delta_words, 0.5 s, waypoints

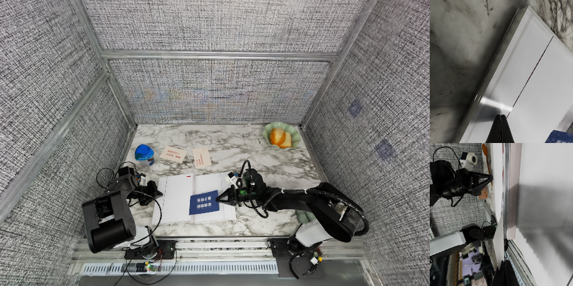R 30 770 317, -92 38 -5, 38 93 1, 1. L -254 833 367, 50 82 28, 67 -57 48, 0. Camera 868, 1 77 64, 100 -2 0

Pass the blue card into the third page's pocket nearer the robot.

R right 1 down 2 near 5 ccw 1 close 1 L left 4 down 4 away 2 tipaway 1 cw 1 tipleft 2
